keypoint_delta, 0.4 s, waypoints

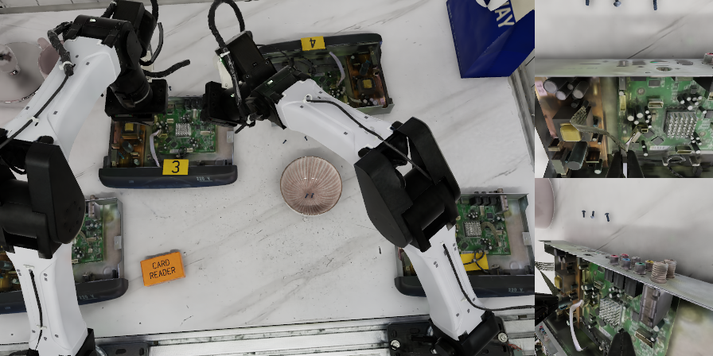R -119 775 389, -66 74 15, 75 64 12, 0. L -226 767 375, 0 100 -1, 100 0 3, 4. Camera 833, 0 95 32, 100 0 0

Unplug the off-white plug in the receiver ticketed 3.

R583455527555542507562532507 L559501481497499500506499500
